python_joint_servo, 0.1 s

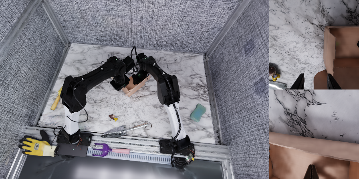R joints 27 144 121 -64 -24 -19, 412 -18 16, -12 38 -91, 70 -62 -35, 0. L joints -37 118 102 -74 1 -83, 313 61 111, 1 -1 -100, 71 -70 2, 36. Camera -106 -50 915, 46 3 -89, 9 -100 2
right.servo_j([0.465, 2.512, 2.118, -1.113, -0.413, -0.336])
right.gripper.move(0.000)
left.servo_j([-0.651, 2.056, 1.788, -1.293, 0.016, -1.449])
left.gripper.move(0.036)

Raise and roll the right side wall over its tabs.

right.servo_j([0.461, 2.553, 2.101, -1.121, -0.371, -0.336])
left.servo_j([-0.635, 2.021, 1.731, -1.268, 0.025, -1.444])
left.gripper.move(0.038)
